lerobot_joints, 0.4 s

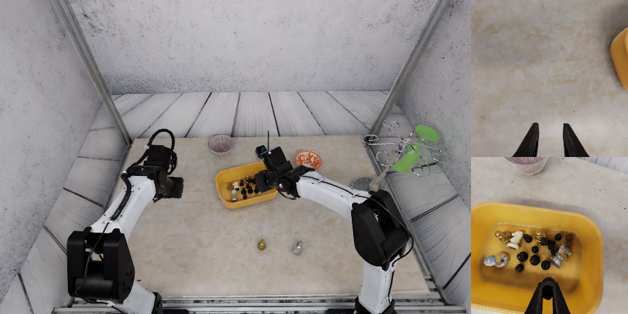R joints 34 111 82 -22 6 8, 439 -35 122, 59 26 -76, 40 -92 0, 12. L joints -5 89 70 -46 0 0, 370 278 144, 42 -3 -91, -7 -100 0, 24. Camera -122 55 887, 66 1 -76, 0 -100 -1
{"right_j1.pos": 34.0, "right_j2.pos": 111.1, "right_j3.pos": 82.3, "right_j4.pos": -22.2, "right_j5.pos": 5.6, "right_j6.pos": 8.1, "right_grip.pos": 13, "left_j1.pos": -4.6, "left_j2.pos": 89.2, "left_j3.pos": 70.2, "left_j4.pos": -46.0, "left_j5.pos": 0.1, "left_j6.pos": 0.1, "left_grip.pos": 24}

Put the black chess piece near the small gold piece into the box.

{"right_j1.pos": 35.7, "right_j2.pos": 133.0, "right_j3.pos": 110.4, "right_j4.pos": -35.7, "right_j5.pos": 0.1, "right_j6.pos": 1.6, "right_grip.pos": 10, "left_j1.pos": -4.6, "left_j2.pos": 89.2, "left_j3.pos": 70.2, "left_j4.pos": -46.0, "left_j5.pos": 0.1, "left_j6.pos": 0.1, "left_grip.pos": 25}
